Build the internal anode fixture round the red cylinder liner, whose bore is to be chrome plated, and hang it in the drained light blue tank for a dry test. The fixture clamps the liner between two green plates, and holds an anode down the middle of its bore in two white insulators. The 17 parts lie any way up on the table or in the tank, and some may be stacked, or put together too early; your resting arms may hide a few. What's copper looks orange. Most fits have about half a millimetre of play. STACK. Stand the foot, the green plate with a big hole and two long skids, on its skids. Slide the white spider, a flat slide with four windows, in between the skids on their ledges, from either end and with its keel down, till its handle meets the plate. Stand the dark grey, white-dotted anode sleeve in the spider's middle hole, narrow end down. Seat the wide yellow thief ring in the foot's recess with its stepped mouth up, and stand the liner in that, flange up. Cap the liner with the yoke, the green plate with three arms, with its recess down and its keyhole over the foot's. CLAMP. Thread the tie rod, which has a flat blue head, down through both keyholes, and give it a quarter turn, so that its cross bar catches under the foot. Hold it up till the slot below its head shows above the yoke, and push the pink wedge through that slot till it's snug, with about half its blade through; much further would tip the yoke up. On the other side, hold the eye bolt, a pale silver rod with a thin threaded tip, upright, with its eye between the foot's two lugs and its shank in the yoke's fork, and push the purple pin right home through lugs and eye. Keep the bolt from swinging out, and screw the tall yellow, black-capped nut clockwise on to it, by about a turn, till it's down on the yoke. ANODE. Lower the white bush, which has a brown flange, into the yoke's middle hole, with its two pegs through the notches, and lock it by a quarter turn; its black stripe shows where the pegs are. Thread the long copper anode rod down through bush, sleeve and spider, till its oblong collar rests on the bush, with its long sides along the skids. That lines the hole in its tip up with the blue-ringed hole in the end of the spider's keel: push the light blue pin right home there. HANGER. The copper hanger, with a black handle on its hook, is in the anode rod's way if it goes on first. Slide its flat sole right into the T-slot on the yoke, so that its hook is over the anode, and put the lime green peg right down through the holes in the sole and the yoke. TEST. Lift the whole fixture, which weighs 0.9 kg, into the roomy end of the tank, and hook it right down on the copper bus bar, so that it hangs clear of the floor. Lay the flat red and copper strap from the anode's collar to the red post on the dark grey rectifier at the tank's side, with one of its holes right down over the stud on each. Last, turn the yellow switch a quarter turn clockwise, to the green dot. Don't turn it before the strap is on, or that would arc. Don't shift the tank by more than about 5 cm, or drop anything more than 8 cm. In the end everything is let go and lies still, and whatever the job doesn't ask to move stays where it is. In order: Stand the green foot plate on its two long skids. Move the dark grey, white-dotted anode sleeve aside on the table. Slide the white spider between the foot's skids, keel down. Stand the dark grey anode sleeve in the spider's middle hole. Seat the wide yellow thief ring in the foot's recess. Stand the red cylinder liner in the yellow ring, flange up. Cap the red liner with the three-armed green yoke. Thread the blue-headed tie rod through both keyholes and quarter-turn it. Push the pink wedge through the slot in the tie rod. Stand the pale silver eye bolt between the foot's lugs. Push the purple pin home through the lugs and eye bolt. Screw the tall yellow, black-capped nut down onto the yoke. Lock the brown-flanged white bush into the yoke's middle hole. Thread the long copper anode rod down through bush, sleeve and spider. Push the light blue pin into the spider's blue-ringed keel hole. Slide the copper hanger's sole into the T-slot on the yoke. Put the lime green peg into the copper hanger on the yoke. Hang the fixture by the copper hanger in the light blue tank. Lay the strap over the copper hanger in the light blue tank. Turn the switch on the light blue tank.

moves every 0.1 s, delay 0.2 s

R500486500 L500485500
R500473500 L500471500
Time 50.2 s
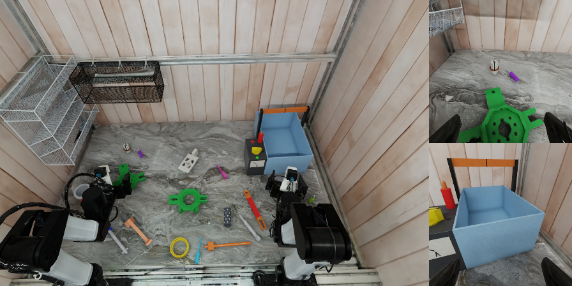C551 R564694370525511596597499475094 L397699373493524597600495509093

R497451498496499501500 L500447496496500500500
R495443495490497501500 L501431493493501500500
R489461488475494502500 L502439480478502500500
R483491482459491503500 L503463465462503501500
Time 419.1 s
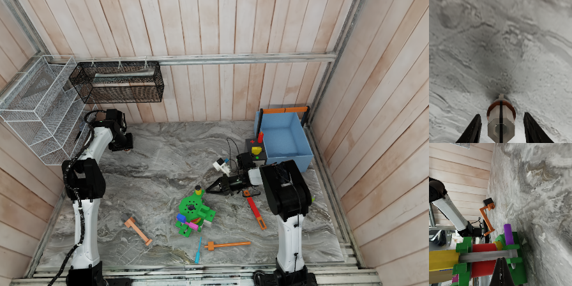C551 R486709359405527484522594524000 L388719422492594534598501521047

L500498500
L500499500
hold
hold
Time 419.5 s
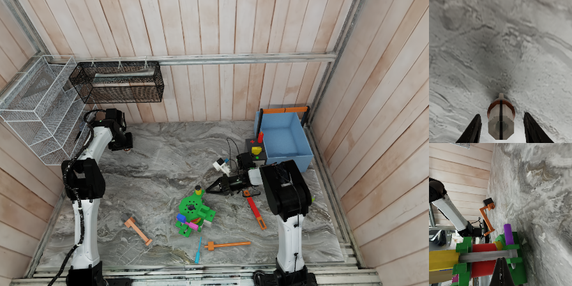C551 R486709359405527484522594524000 L388718423492594534598501521047

hold
L500501500500500500460
L500501500500500500460
L500501500500499500473
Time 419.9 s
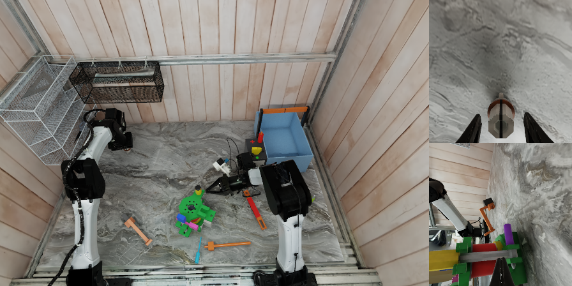C551 R486709359405527484522594524000 L388718423492593535598501521037

L500501500500499500478
L500501500500500500478
L500501500500500500478
hold
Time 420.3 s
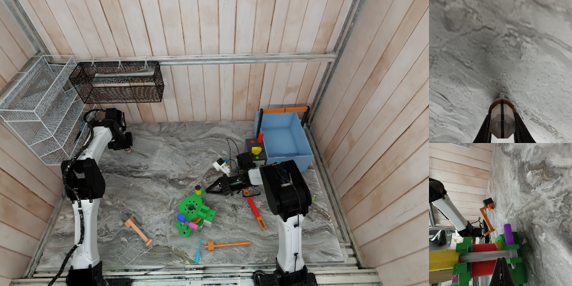C551 R486709359405527484522594524000 L388718423492593535598501521023

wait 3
R507496491 L500493491
R513492482 L501486482
R519487474500501499500 L507475466
R523483472 L513466460
R500500500500500500500 L500500500500500500490
R500500500 L500500500
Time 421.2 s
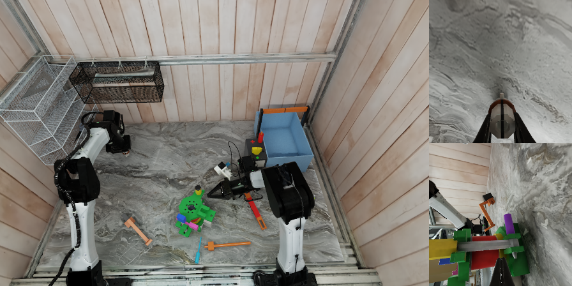C551 R488709355405528483524595522000 L389714414492595532598501521023

R485495514508497502500 L497515505
R480478516518495504500 L499528484491500500490
R479471519521495505500 L498516492494500500490
R479471519522495505500 L498509498497500500490
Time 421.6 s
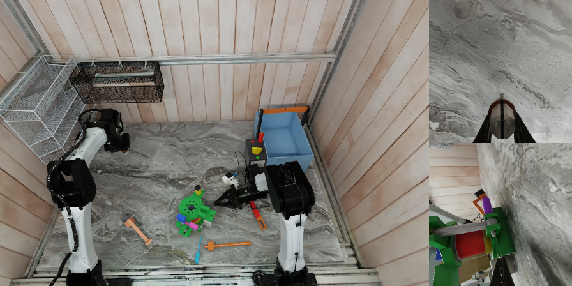C551 R495716350406529482529596502000 L390709413492593535598501520023

R479471519522495505500 L498509498497500500490
R481463518522495505500 L498509498497499500490
R485457515521495505500 L498508498497499500490
R492456513518497504500 L498508499
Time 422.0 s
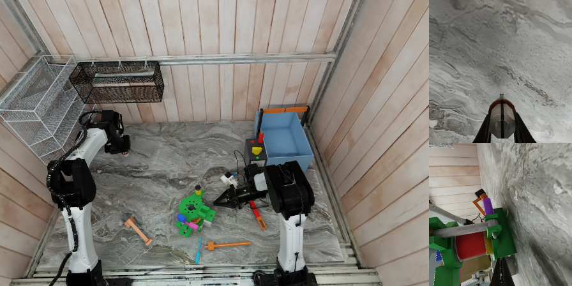C551 R493716350406529481529596503000 L390710412492594534598501520023

R497460508514498503500 L498508499
R499464504512499503500 L499509499
R499464503511499503500 L499510498
R500463504511499503500 L499507499
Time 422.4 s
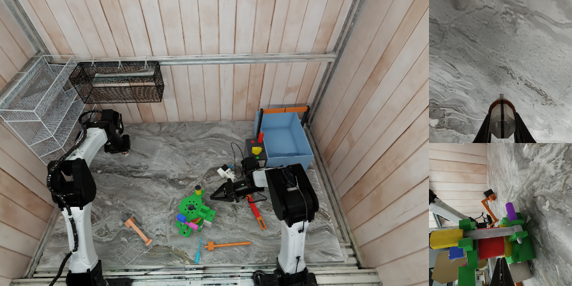C551 R491706351406528481527596511000 L390710412492594533598501520023

R501463504511499503500 L499502500
R500470506512499503500
R499477507512499503500 L500498501
R498482508512499503500 L500498501
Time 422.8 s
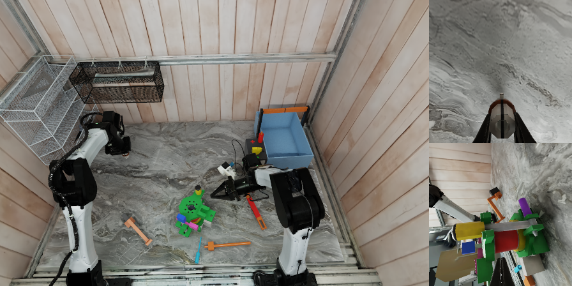C551 R492699350406528481527596511000 L390713411492595531598501520023

R498484510512499503500 L500498501
R497484511513499503500 L500498501
R497485511513499503500
R498487509511500503500
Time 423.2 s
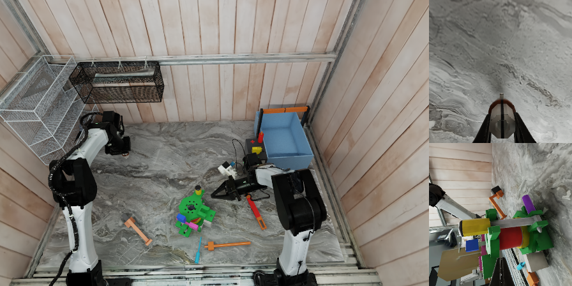C551 R492698349406529480527596511000 L390713411492595531598501520023

R498490506509500502500
R499494504506500502500
R499499502
hold
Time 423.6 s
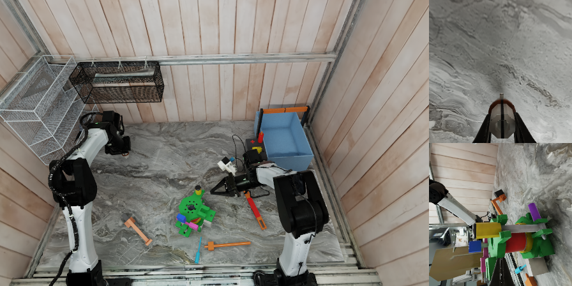C551 R492694351406528482525595520000 L390713411492595531598501520023

hold
R500502499
R500502498
R500502498
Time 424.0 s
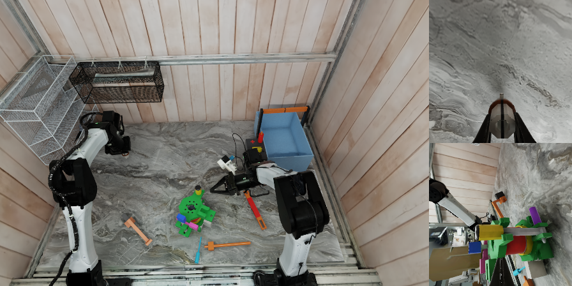C551 R492694352405528483524594523000 L390713411492595531598501520023

R500502498
R500502498
R500502498
R500502498
R500502498
R500502498
R500502499
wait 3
R504499494 L502491489
R509497489 L505482478
R513494487 L512474461
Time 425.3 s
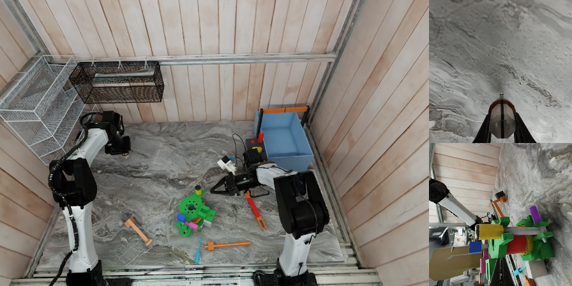C551 R492694352405528483524595521000 L390713411492595531598501520023

R516489487 L518462453502502500490
R518483491505500500500 L525455452503511500490
R519480494507500500500 L530456455502520501490
R522476501508500499500 L531463463499533501490
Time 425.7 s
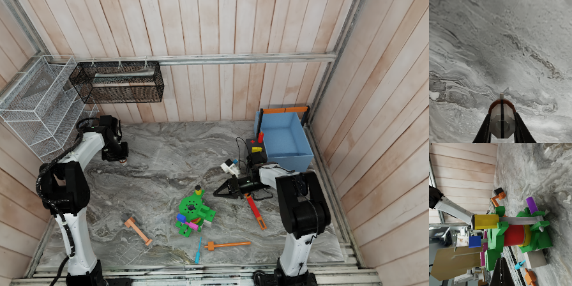C551 R495695349406528483525595517000 L392708398493596527598501521023

R523472507510499499500 L531470467494544501490
R525469506511498497500 L530474470493551500490
R526472501509496496500 L530472472493555500490
R521482480503489489500 L531467472497557498490
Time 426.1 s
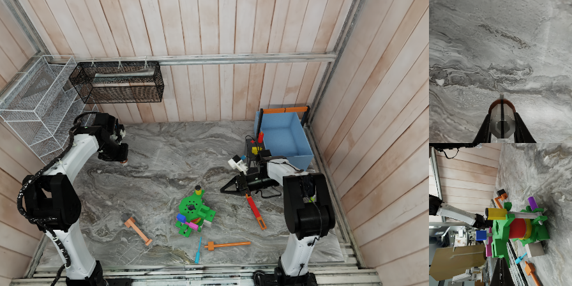C551 R502688351405528486524594523000 L400695389500596529600502492023

R516489462499483484500 L531464471498558497490
R507502442494477478500 L536466467499559496490
R502510431491474474500 L540465464501559494490
R501515425491472471500 L551472462501556494490
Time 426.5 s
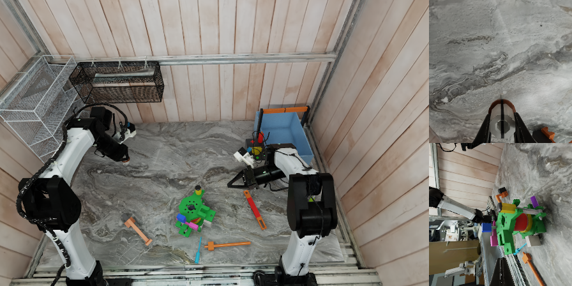C551 R508682349408535482528591529000 L406686384514596523583502445023

R504517424492473469500 L561476460500554493490
R513521428493475467500 L569481461500547494490
R519523433494477465500 L570484462500541494490
R524523441496480465500 L567491462499534495490
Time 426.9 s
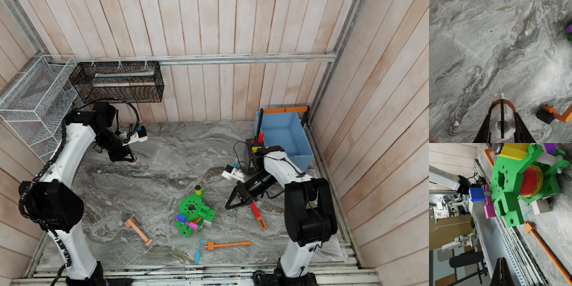C551 R505686329426552457541585532000 L419677377526595515545502411023

R528521448499481467500 L564493462498530495490
R532519456501483468500 L561493461498526495490
R534518461503484469500 L560493460498524496490
R536517466505484469500 L558495457498522496490
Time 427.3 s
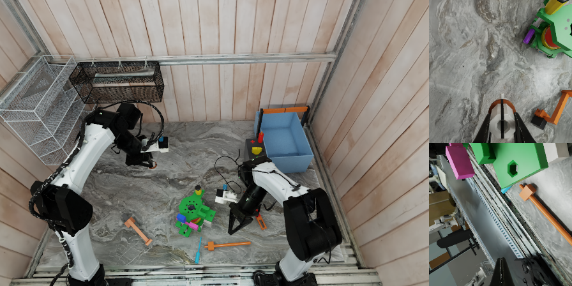C551 R509693312454567442556573540000 L440675368532595505511502401023

R538516469507484470500 L556496455498522497490
R542516474511484469500 L552497452497521497490
R545516477513484469500 L549498450497521497490
R548516484517483469500 L542503450497519497490
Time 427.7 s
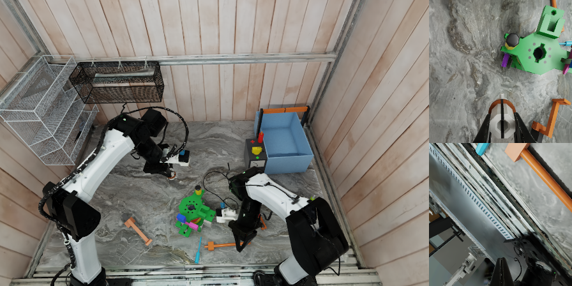C551 R516698300482578440565556552000 L459674358533595498488502401023

R549515490520483469500 L536507451497518497490
R546514501525484471500 L523511462497514498490
R542512509529484474500 L513509474498509497490
R533510519534486479500 L505508483499506496490
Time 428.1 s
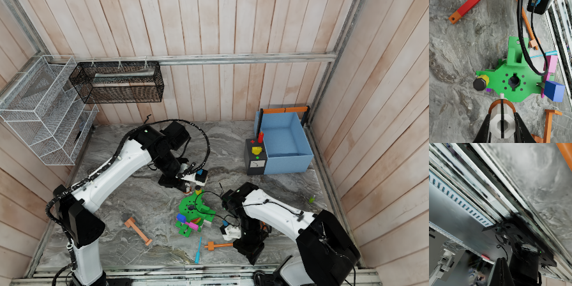C551 R527703293512586451565531570000 L472677344531595490469500405023

R526509526537487483500 L501508487499504496490
R514505533539490490500 L501508488499504496490
R506503537541492494500 L501508489500504496490
R495498540541495501500 L501510490499503496490
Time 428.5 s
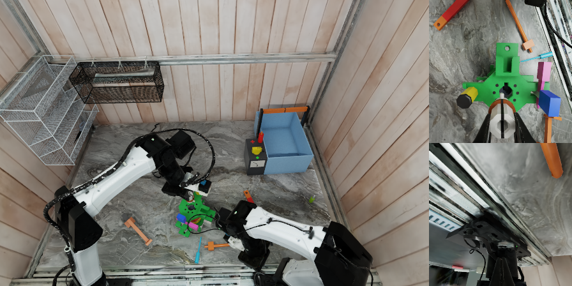C551 R534707295532593480555499584000 L474682340529595488464499407023

R488495540542496505500 L502511491499503496490
R479489540541498511500 L503505492499503496490
R473485538540499515500 L503501492499503496490
R467479535539502520500 L503497492499503496490
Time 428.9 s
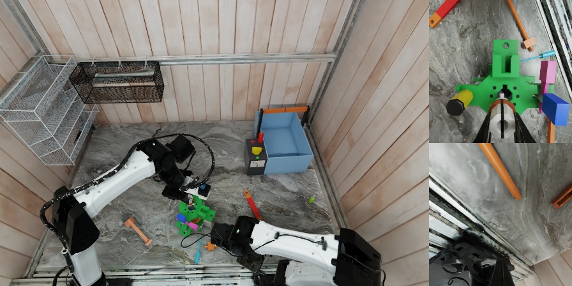C551 R531708301528595514548473583000 L473686340529595488464499407023

R463475533537503524500 L502497490498503496490
R460470528535504528500 L501497489498503497490
R459466525533505531500 L500497489498503497490
R458462520531507535500 L500496490498502497490
